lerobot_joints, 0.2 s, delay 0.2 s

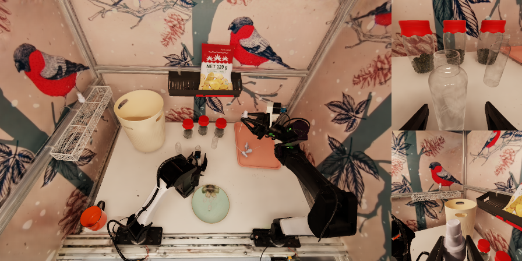R joints 5 79 60 46 -63 23, 342 -125 435, 33 92 20, 94 -34 0, 25. L joints -43 138 47 88 -34 -1, 418 42 43, 98 -16 -8, -16 -99 -2, 66. Camera -153 78 916, 66 -1 -75, 1 -100 3
{"right_j1.pos": 4.9, "right_j2.pos": 79.0, "right_j3.pos": 59.5, "right_j4.pos": 45.9, "right_j5.pos": -63.4, "right_j6.pos": 23.3, "right_grip.pos": 27, "left_j1.pos": -42.7, "left_j2.pos": 138.5, "left_j3.pos": 46.9, "left_j4.pos": 87.8, "left_j5.pos": -33.6, "left_j6.pos": -1.0, "left_grip.pos": 70}

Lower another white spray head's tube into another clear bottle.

{"right_j1.pos": 4.9, "right_j2.pos": 79.0, "right_j3.pos": 59.5, "right_j4.pos": 45.9, "right_j5.pos": -63.4, "right_j6.pos": 23.3, "right_grip.pos": 11, "left_j1.pos": -41.9, "left_j2.pos": 138.6, "left_j3.pos": 47.7, "left_j4.pos": 88.3, "left_j5.pos": -33.8, "left_j6.pos": -0.6, "left_grip.pos": 71}
